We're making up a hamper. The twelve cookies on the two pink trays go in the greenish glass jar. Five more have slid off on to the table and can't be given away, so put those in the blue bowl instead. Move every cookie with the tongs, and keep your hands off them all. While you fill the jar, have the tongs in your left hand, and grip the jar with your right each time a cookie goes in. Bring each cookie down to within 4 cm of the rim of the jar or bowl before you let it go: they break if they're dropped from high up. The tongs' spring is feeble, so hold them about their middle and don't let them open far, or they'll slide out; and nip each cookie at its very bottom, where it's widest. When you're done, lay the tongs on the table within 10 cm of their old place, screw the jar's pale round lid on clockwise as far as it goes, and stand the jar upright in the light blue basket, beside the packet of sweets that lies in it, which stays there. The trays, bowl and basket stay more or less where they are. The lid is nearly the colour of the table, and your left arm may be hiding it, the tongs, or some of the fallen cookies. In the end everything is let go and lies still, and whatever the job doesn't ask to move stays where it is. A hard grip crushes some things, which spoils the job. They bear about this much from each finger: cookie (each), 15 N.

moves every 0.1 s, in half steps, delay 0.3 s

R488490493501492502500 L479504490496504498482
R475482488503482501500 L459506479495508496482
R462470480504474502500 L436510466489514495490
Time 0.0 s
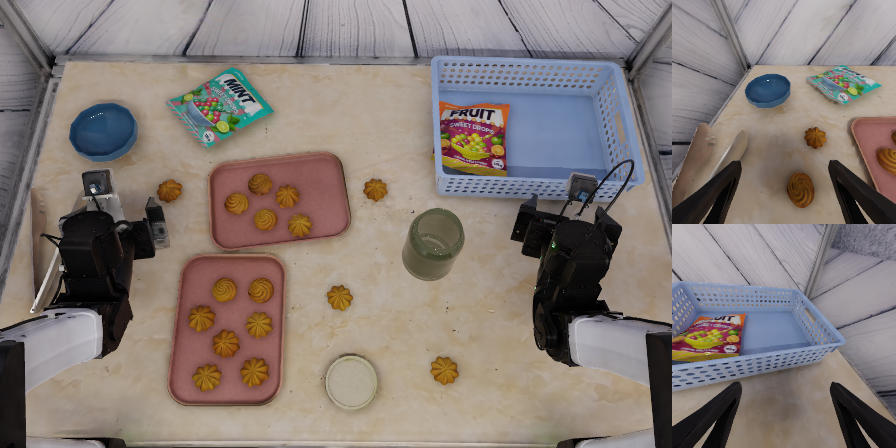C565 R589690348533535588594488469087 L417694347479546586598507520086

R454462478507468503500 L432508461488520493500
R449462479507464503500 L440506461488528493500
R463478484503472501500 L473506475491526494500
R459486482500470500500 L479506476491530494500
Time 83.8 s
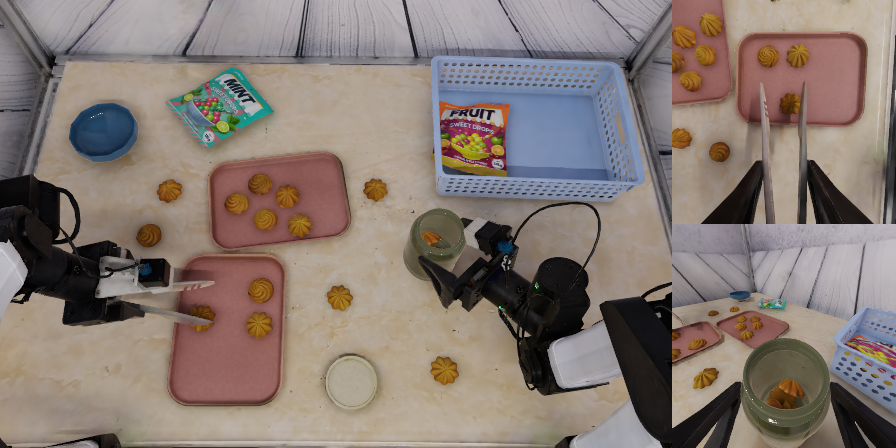C565 R540691331433521571573503568084 L431690309540591509507507400041

L509500482493500493500
L508496490495500493500
L507496493
L505498497
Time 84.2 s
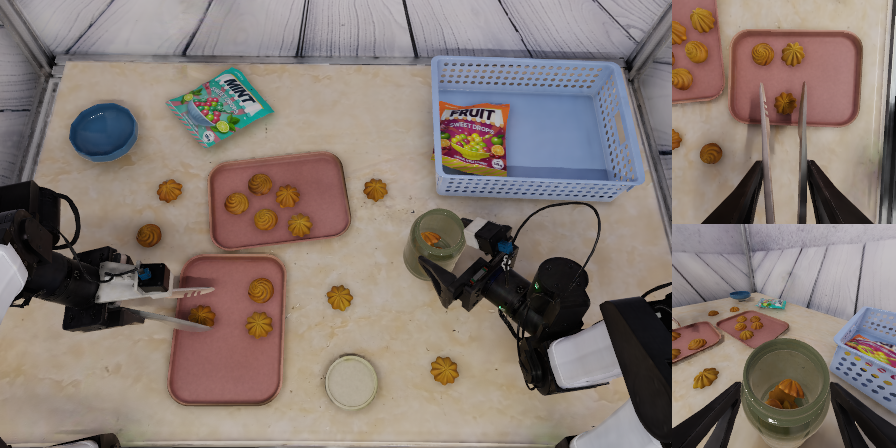C565 R540691331433521571573503568084 L431692307541591506508504400041

L503498498
hold
hold
hold
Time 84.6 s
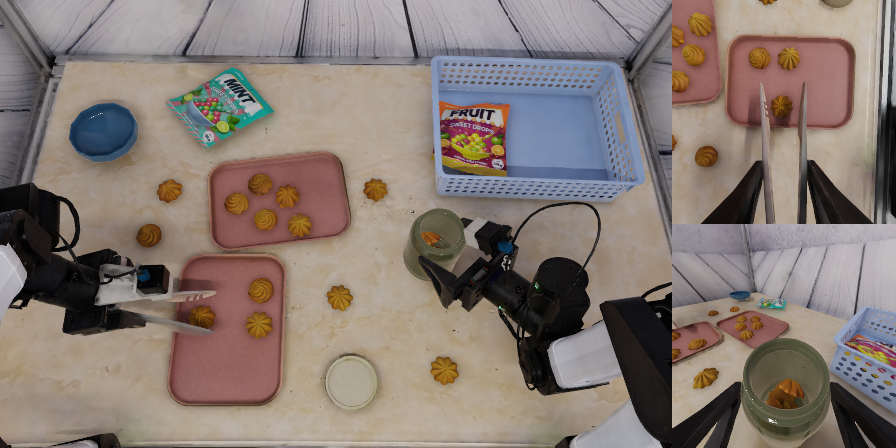C565 R540691331433521571573503568084 L432691306543590505508502400041

hold
L502510506
L503518508498500501500
L504518509
L502518511
L501518512
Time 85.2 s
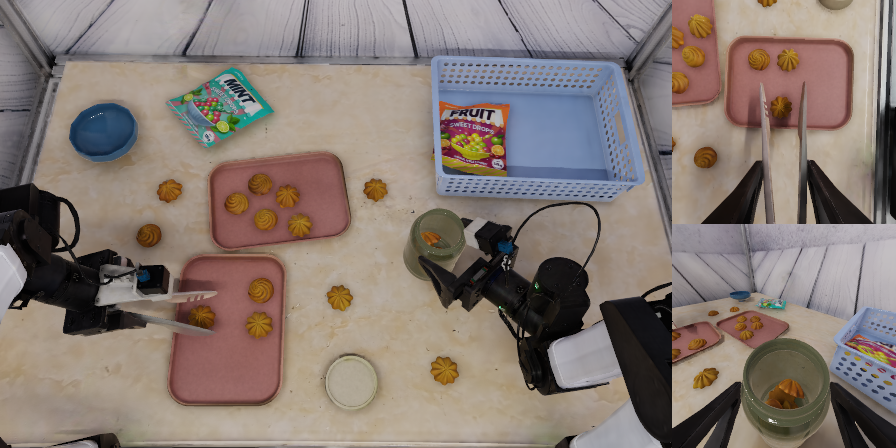C565 R540691331433521571573503568084 L432692306544590504508501400041

L502520511
L502522511
L501520512
L501518512
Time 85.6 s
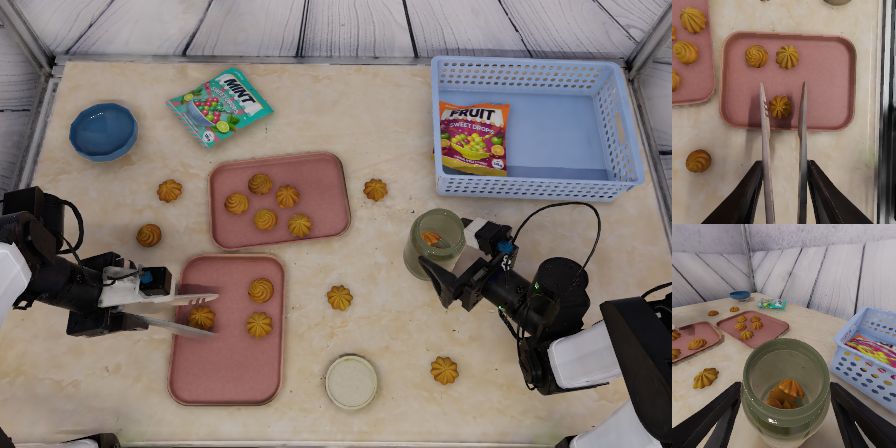C565 R540691331433521571573503568084 L432694306544590503508500400041

L501512512
L501508509
L501504509
L501502509
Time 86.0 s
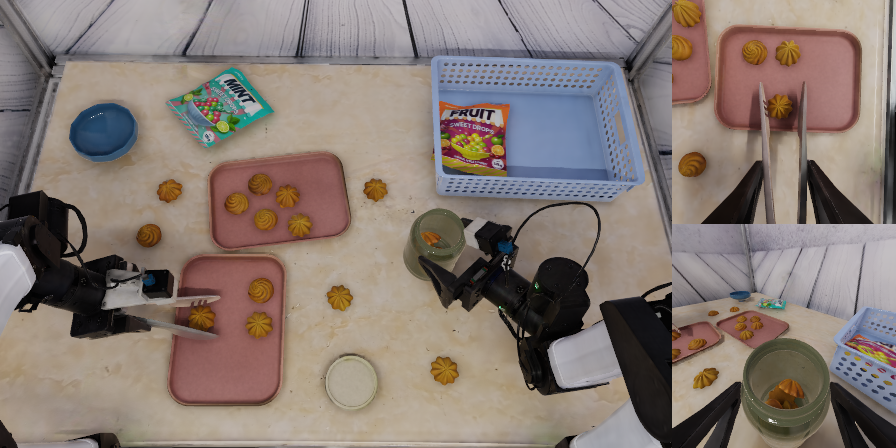C565 R540691331433521571573503568084 L432697306544590503508500400041

L501502509
L501502509
L503502508
L502502506
hold
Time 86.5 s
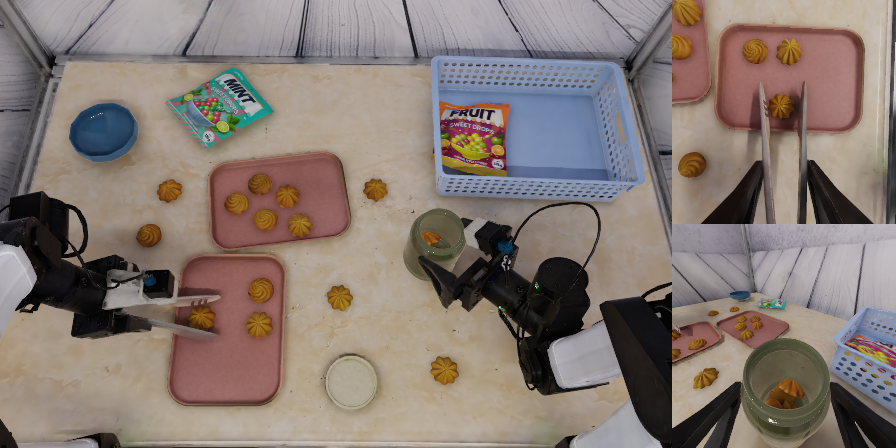C565 R540691331433521571573503568084 L432697306544590504508500400041

hold
hold
hold
hold
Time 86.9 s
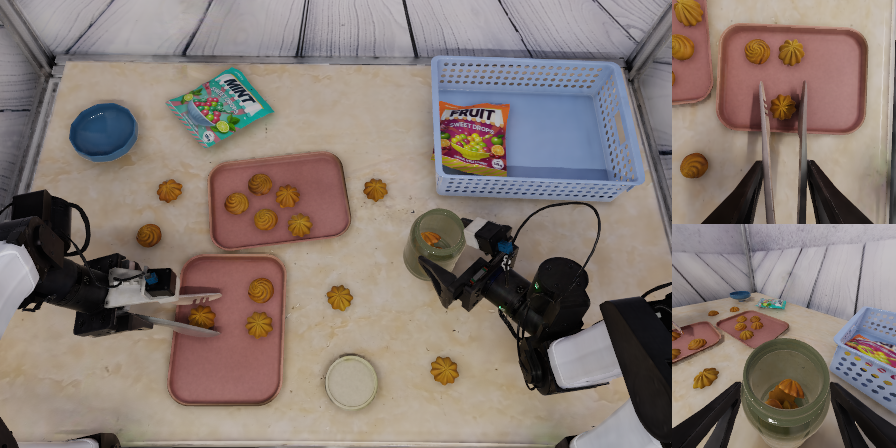C565 R540691331433521571573503568084 L433698307543590504508501400041

L499500498498500501495
L499500498498500501495
L499500498498500501494
L497498499500500500494
L497498499501500502494
L498498501501500502495
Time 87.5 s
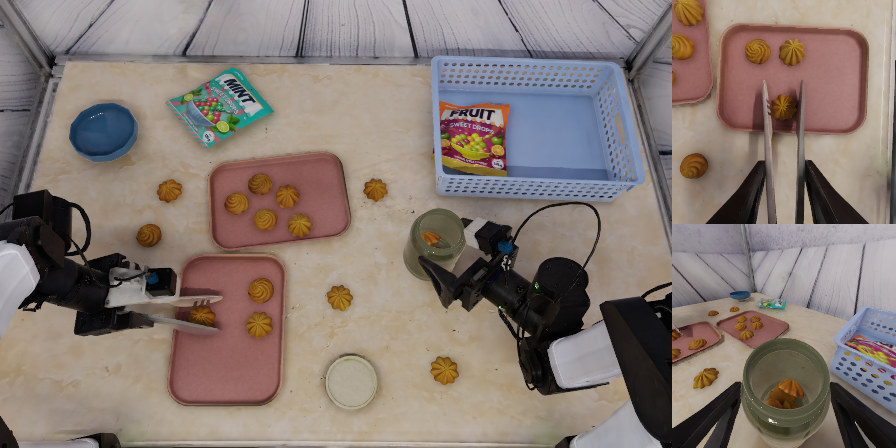C565 R540691331433521571573503568084 L433698307543590504508501400036

L497498499501500502507
hold
hold
hold
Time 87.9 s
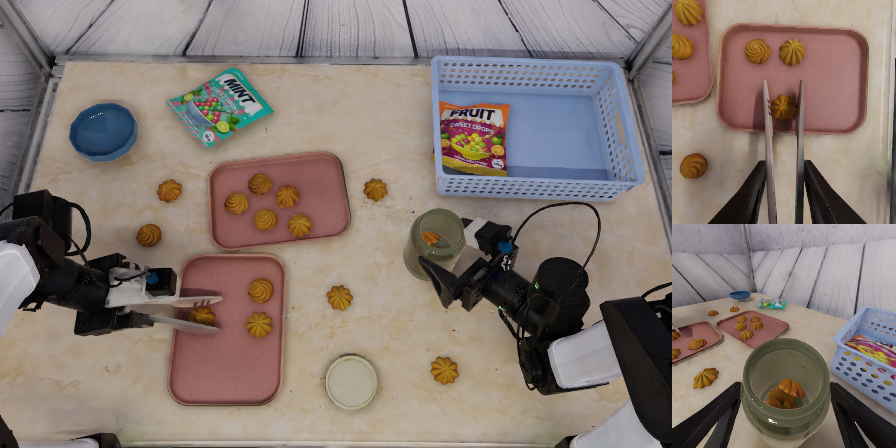C565 R540691331433521571573503568084 L433698307543590504508501400035

hold
L500474500
L500450500
L529416504501490497500
L559394505501480494500
L582406500499472491500
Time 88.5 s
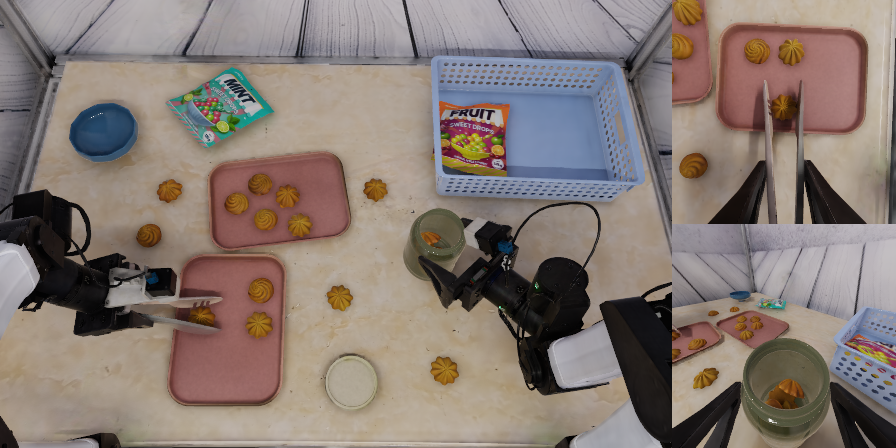C565 R540691331433521571573503568084 L432697307543590504508500400035

L589426495495464486500
L587444499493460483500
L562460506494466485500
L566460515500466486500
